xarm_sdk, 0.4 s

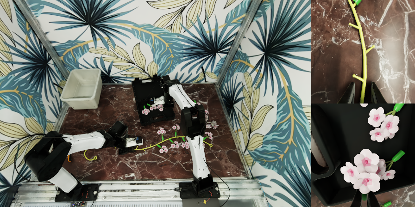R 482 -165 65, 14 4 -99, 99 6 14, 9. L 219 40 14, 3 -55 -84, -100 -6 1, 26. Camera -99 -74 880, 60 -2 -80, -2 -100 1
right.set_servo_cartesian([482.3, -165.4, 65.4, 171.8, -1.8, 93.8])
right.set_gripper_position(83)
left.set_servo_cartesian([218.7, 39.9, 14.2, 179.5, -33.1, -86.5])
left.set_gripper_position(237)

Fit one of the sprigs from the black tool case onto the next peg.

right.set_servo_cartesian([445.6, -154.5, 79.0, 176.3, -4.1, 76.9])
right.set_gripper_position(30)
left.set_servo_cartesian([218.2, 45.0, 14.1, 179.7, -33.2, -93.6])
left.set_gripper_position(126)
